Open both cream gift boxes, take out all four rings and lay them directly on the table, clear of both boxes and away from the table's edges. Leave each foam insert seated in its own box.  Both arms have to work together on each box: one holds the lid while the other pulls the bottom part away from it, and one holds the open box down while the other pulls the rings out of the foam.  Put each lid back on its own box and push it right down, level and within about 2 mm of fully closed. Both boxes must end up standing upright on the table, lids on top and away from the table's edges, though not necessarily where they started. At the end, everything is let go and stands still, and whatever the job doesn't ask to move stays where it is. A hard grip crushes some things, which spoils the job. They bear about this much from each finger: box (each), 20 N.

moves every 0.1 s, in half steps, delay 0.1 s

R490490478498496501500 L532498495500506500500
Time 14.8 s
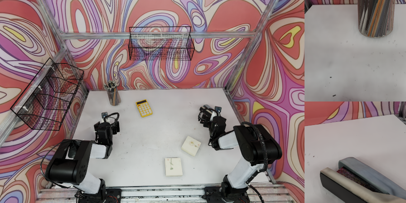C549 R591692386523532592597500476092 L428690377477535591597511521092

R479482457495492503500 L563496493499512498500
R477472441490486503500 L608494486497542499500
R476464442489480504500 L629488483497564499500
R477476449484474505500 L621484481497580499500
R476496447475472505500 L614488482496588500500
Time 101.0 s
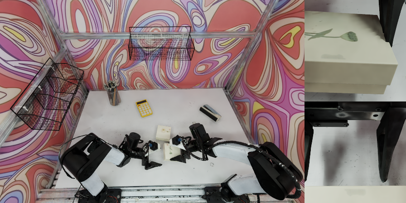C549 R519695328415553500501500600086 L507701323591541499501495400091

L511490531512492497500
L511490531512492497500
L511490531512492497500
L510490524510494497500
L505494516508496498500
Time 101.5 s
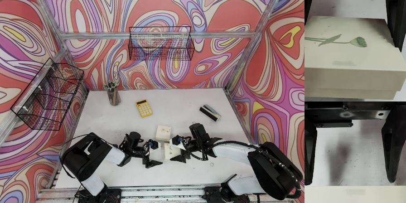C549 R519695328415553500501500600086 L508700325591540502503498400091

L502498508
hold
hold
hold
hold
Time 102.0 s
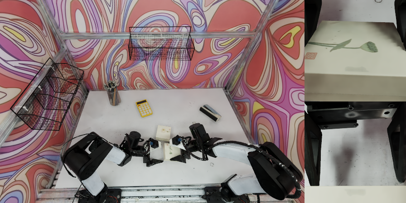C549 R519695328415553500501500600086 L509700327592540505505501400091

L506502499
L513504499500504500500
L521508500498506501500
L523508500498506501500
L522508499498506501500
L521510497498506501500
L513508499
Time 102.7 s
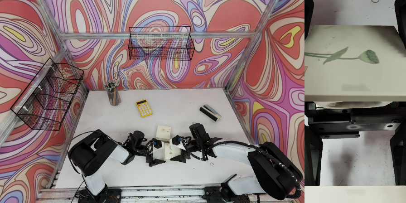C549 R519695328415553500501500600086 L513701326592540501501501400091

L507504500
hold
hold
L500498500500500500495
L500498500500500500495
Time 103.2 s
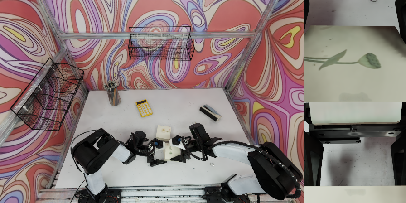C549 R519695328415553500501500600086 L514702326591540500500500400090

L500500500500500500494
L500500500500500500494
L500500500500500500494
hold
hold
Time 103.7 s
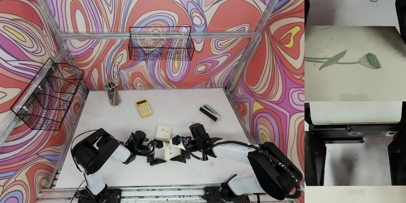C549 R519695328415553500501500600086 L514702327591540500500500400082

hold
L500500500500500500507
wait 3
L497508499
L496516500
L494526501
L491534501
R498494501 L490532499
R500486500 L489526497
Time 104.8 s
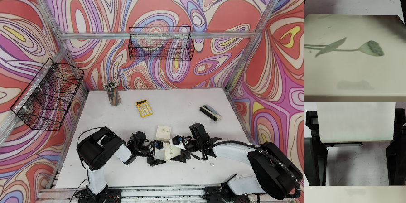C549 R519695328416554501501500600086 L514706327591541500500500400082

R500480500 L489520497
R502472499 L490514494
R509470499 L491508496
R519472496 L490506494
R533480497 L490506494500502500514
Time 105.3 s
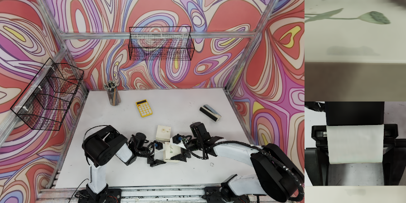C549 R520693329416554502502499600086 L514708327591541500500500400082

R543484498498500501500 L490506494
R584490516499522494500 L487508494500502500506
R622496531499546487500 L489508493
R644508536498570480500 L488506491
R648532532494586474500 L488500495
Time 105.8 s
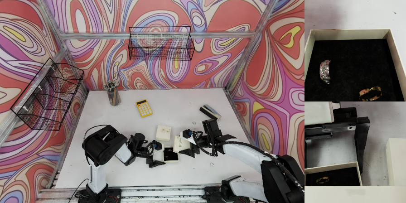C549 R532689335417554514515497599086 L513709327591541500500500400091

R599558511488570475500 L476492498
R558572503486554480500 L462484499
R526576501489536485500 L460474498
R516570504494526490500 L465464495
R511556507496518493500 L474458492
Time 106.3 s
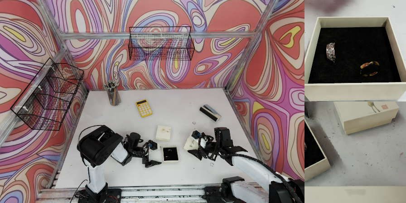C549 R550698338437565542552495585086 L506708328592540501501501400091

R511544507495514496500 L476458486
R507538500491508496500 L475460485495504503500
R506540494488506495500 L475462485493502504500
R507532492490504494500 L478470485491502505500
R505520493494504497500 L480476486491502505500
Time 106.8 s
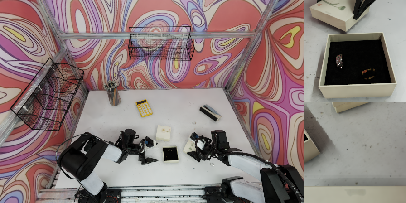C549 R551707338441569541556500583086 L502699328592539502501504400091

R503510494498502497514 L486486487491502505500
R503510494498502497505 L492490491492502502500
R503510494 L499490494
R503510494 L501488497
R503510494 L503486501
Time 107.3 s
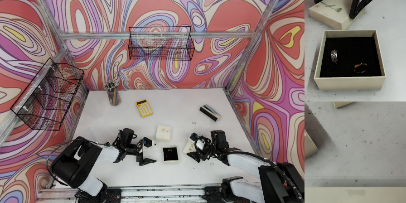C549 R551708338441570540557500582091 L500698326591541500500500400091

R503508494 L503486501
R502504496 L502486503
L502490503
L501494502
hold
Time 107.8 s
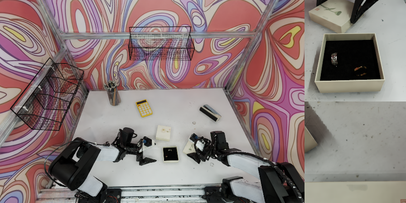C549 R552709337443571540557500582091 L500696326591541499500499400091

hold
hold
hold
R498488504505500501500 L500500500502500499460
R498478508511500503500 L500500500502500499460
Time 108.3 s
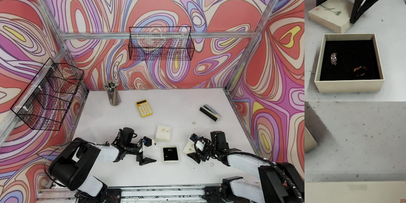C549 R552709337443571540557500582091 L500696326591541499500499400091

R497458515519500505500 L501500502502500499460
R497446518525500504500 L500500500502500499460
R497440518528500504500 L500500500502500499460
R496440516526500505500 L500500500502500499477
R479460500514504504488 L517498509480492498500
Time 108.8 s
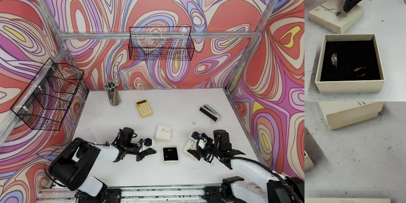C549 R551699341441562551558489581091 L500696327592540500500500400002

R460476486501508502488 L534498515459484496500
R446486476487520501479 L544498520431472496500
R449492476474534499486 L546500524412462496500
R458492483466550497479 L542500529400454496500
R464484493463562496486 L540500532395450494500
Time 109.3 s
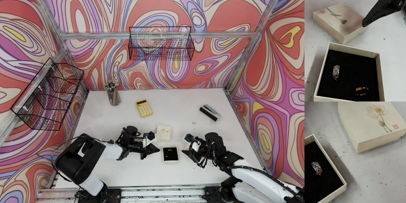C549 R539694334441563550558490581062 L506694329593537498510469405000

R464482498460572498478 L545500537397450495500
R466490497454580497485 L548500539403452496500
R459498489450586494474 L538514533429464502500
R451500484450588494481 L524530525452474505500
R445506477458580495486 L509532516472484507500
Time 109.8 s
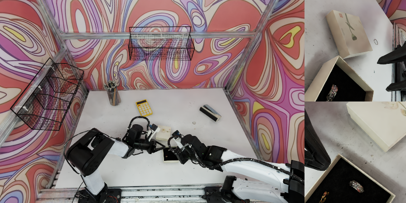C549 R524692329459579545581508559024 L514694334594534500527425440000

R441512474464572493500 L506526510485488506500
R467526487475554489500 L506512510493492504500
R488536503485540483500 L506512510498494504500
R510544517491530480500 L505510509499494503500
R512546525494522478500 L505512509500494504500
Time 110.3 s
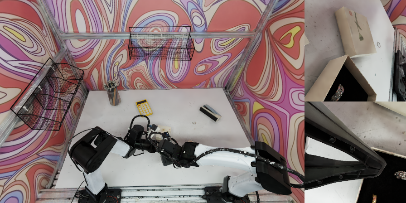C549 R513697323477590537595512529015 L514696335594535501531420448000

R511528526500514484500 L504510507
R509510523504510491500 L503508505
R507496519506506494500 L500504504
R506492518507506496500
R506492518505504497500
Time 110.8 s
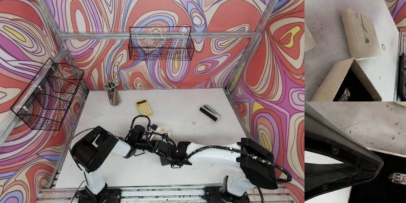C549 R514702324485592535597507523015 L515697336593537503533421449000

R506492518505504497500
R505494516504504495500
R503496510
R502502503
R504506500
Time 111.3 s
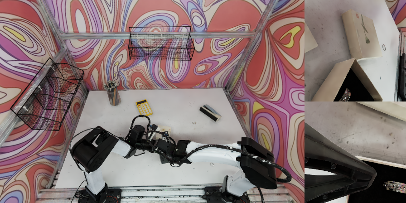C549 R514701327486592538598506521015 L515697336593537503534421449000

R503506498
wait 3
R499502498 L501508497498502501507
R498504497 L501516497497502502500
R501514495498498497500 L500522496495502503500
R503522494496498493500 L499524494493502504500
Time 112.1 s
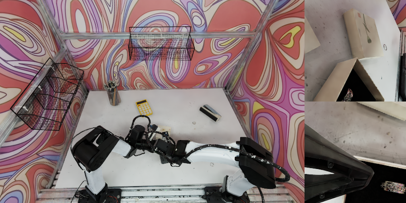C549 R514702327488592537598504521015 L515699336592538503534421450000

R505530493495498491500 L499518494495500503500
R507532492494498490500 L499516494495500503500
R503522494496498493500 L497514495
R501512495 L497512495
R498500497 L496512493
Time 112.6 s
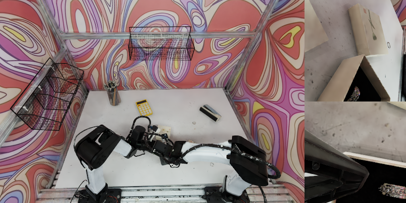C549 R516707326493593535598499521015 L515701336592539502535420451000

R496496498501498502500 L496512493
R496496498501498502495 L496512493
R496496498501498502495 L496512493
R498496497501498502495 L496512493
R498496497501498502495 L497512495
R498496497501500502495 L497512495
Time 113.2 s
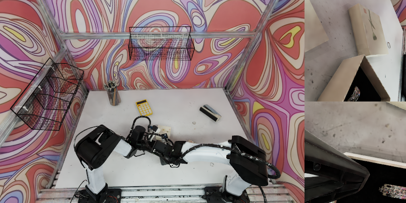C549 R515707326493593535598499521007 L515701336592539502535420451000

R501496497 L497512495
R501496497 L497512495
R501496497 L497510495
L497510495
R499490498500500504500 L497510495
R498484501 L497510495
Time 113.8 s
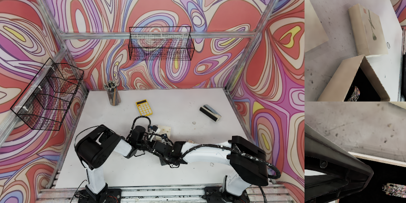C549 R515706326493593535598499522003 L515701336592539502535420451000

R495474503503500510500 L495510496
R493466504504500511500 L495510496
R490456503506500515500 L495510496
R490452503507500517500 L497510495
R491454505506500515500 L495510496
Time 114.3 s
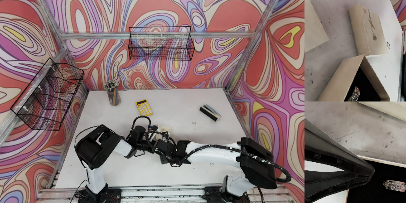C549 R514700326486591539597506522002 L515701336592539502535420451000

R493458504506500515500 L495508496
R497476502502500508500 L497508495
R498488501 L497508495
L497508495
L497506495
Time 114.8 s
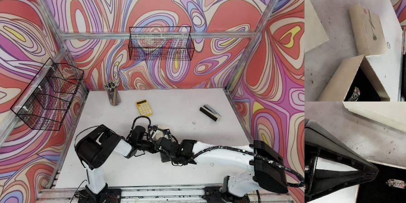C549 R513693327480589541597512522002 L515701336592539502535420451000

L497506495
R497500502 L497506495
R497500502 L497506495
R497500502 L497506495
R497500502 L497506495
R497500502 L497506495
R497500502 L497506495
R496500500 L497506495
R496500500 L497506495
R515500521502500499500 L497506495
R535500544502500496500 L497506495
R567498579508502482500 L497506495
R590498595511498468500 L497506495
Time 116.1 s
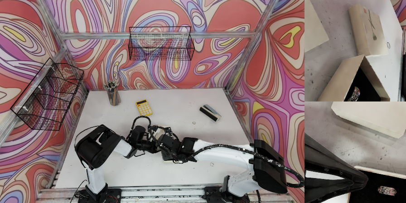C549 R516694331482589542597510520002 L515701336592539502535420451000

R604498603517496450500 L497506495
R611498611521494437500 L497506495
R601522601521492437500 L497506495
R595546591517492442500 L497506495
R573556566514492457500 L497506495
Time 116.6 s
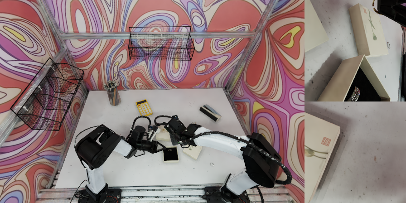C549 R535695352507586550597483517002 L515701336592539502535420451000

R555562551511494471500 L497506495
R535552528504494479500 L497506495
R520540518501496486500 L497506495
R515536505499496487500 L497506495
R515536498496498486500 L497506495
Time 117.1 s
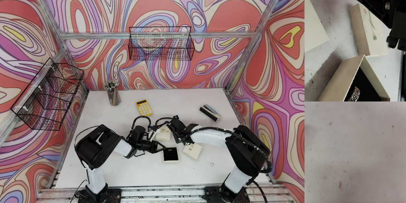C549 R542705359518584552593468520002 L515701336592539502535420451000

R519530496497500488500 L497506495
R518522494497500490500 L497506495
R516514495499500491500 L497506495
R514510496500502493500 L497506495
R514510496500502493500 L497506495
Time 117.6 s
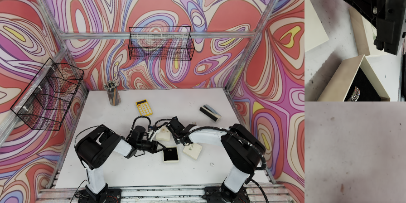C549 R543708359519584551592466521002 L515701336592539502535420451000

R516510495500502493500 L497506495
R513512495499500494500 L497506495
R510508497 L497506495
R504504500 L497506495
L497506495
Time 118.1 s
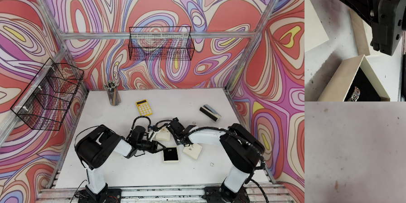C549 R544709359522583551591463521002 L515701336592539502535420451000

L497506495
L497506495
L497506495
L497506495
R500500500500500500516 L497506495
R500498500500500500516 L497506495
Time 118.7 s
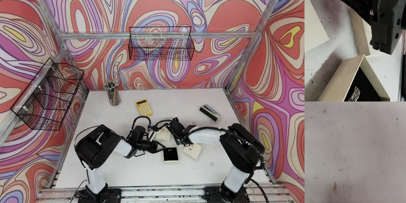C549 R545709359522583551590463521005 L515701336592539502535420451000

R499496498500500500510 L497506495
R497492495 L497506495
R494482490 L497506495
R491472484 L497506495
R493448483 L497506495
